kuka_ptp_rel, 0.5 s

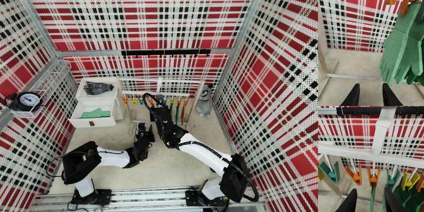R joints 48 82 68 3 37 7, 376 -49 335, 97 17 -16, 17 -99 -1, 41. L joints -58 101 43 50 -52 -16, 340 10 176, 99 -11 -9, -9 -98 18, 32. Camera -122 -62 885, 67 1 -75, 1 -100 0

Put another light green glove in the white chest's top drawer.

R: GRIP(42.2)
L: PTP_REL {A1 -2.84, A2 6.39, A3 4.88, A4 4.70, A5 -1.88, A6 10.48}
L: GRIP(32.3)
